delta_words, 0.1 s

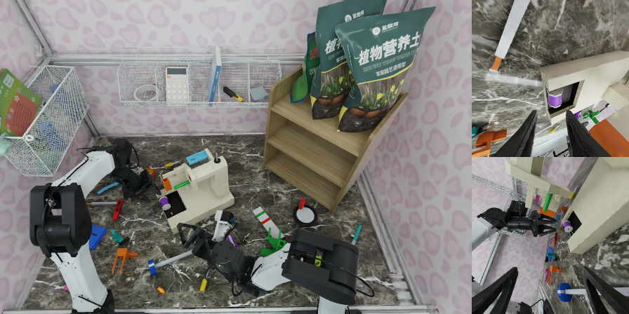R -144 750 343, -72 15 68, 32 94 14, 94. L -294 798 493, 42 91 2, 81 -39 43, 40. Camera 879, -1 77 64, 100 1 0

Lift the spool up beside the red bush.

R right 0 tipaway 0 L right 10 down 10 away 1 tipnear 1 ccw 1 tipright 1 open 1
